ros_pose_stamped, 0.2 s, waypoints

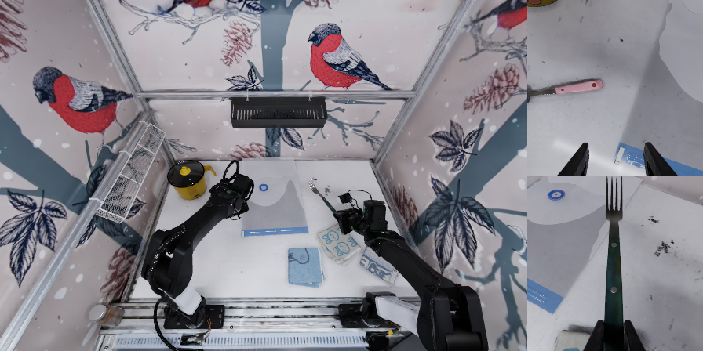R 335 -238 125, 71 36 -61, 47 -88 3, 14. L 361 188 130, 42 15 -89, 38 -92 3, 47. Camera -98 64 897, 64 0 -77, -1 -100 0
right_pose: {position: {x: 0.3352, y: -0.2378, z: 0.1251}, orientation: {x: -0.868, y: -0.223, z: -0.434, w: 0.095}}
right_gripper: {position: 0.0143}
left_pose: {position: {x: 0.3607, y: 0.1881, z: 0.1300}, orientation: {x: -0.954, y: -0.193, z: -0.228, w: 0.030}}
left_gripper: {position: 0.0474}

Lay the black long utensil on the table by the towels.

right_pose: {position: {x: 0.3348, y: -0.3178, z: 0.1051}, orientation: {x: -0.887, y: -0.011, z: -0.461, w: -0.007}}
right_gripper: {position: 0.0000}
left_pose: {position: {x: 0.3609, y: 0.2281, z: 0.1100}, orientation: {x: -0.879, y: -0.431, z: -0.185, w: 0.088}}
left_gripper: {position: 0.0470}
